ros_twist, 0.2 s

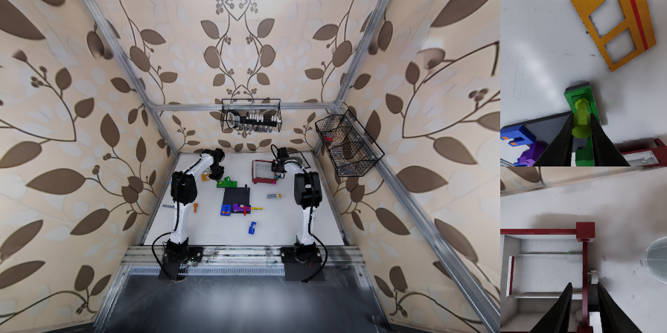R 518 -223 70, 49 14 -86, -1 -99 -17, 34. L 434 166 67, 1 0 -100, 95 -30 1, 22. Camera -140 -64 896, 64 2 -77, 1 -100 -2

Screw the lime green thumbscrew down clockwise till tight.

right_twist: {linear: {x: 0.000, y: 0.000, z: 0.000}, angular: {x: 0.00, y: 0.00, z: 0.00}}
right_gripper: {position: 0.034}
left_twist: {linear: {x: 0.002, y: -0.001, z: 0.000}, angular: {x: 0.00, y: 0.00, z: -1.24}}
left_gripper: {position: 0.016}
